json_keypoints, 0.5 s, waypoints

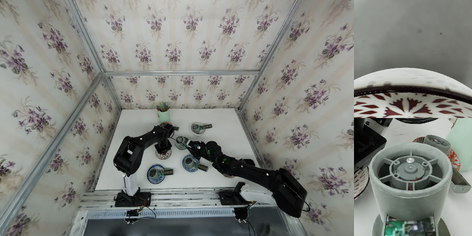R 264 -33 173, 63 68 -37, 77 -52 36, 36. L 281 137 51, -3 1 -100, 48 -88 -2, 31. Camera -122 58 896, 65 -2 -76, -2 -100 1
{"right": {"points": [188.0, -114.9, 217.6, 242.2, -18.4, 163.4, 285.3, -47.4, 183.4]}, "left": {"points": [284.8, 135.7, 171.3, 293.5, 114.3, 50.8, 268.8, 159.0, 51.9]}}

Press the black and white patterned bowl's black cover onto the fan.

{"right": {"points": [186.9, -112.3, 219.3, 254.6, -25.4, 170.8, 270.1, -35.7, 178.1]}, "left": {"points": [272.3, 154.2, 278.1, 281.9, 142.0, 158.7, 276.1, 161.1, 158.0]}}
